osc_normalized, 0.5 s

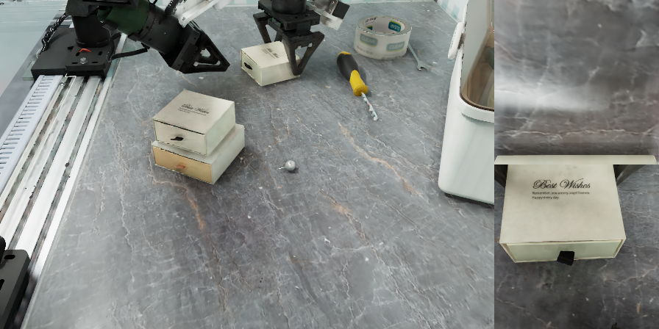R 230 154 50, 73 28 -62, 37 -93 2, 28. L 352 209 26, -2 1 -100, 38 -92 -1, 79. Camera 247 -517 388, 4 77 -64, 100 -6 -1

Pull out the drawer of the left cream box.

[0.015, 0.006, -0.004, -0.001, 0.004, 0.001, 0.38, -0.001, -0.002, -0.004, 0.000, 0.000, 0.000, -0.68]
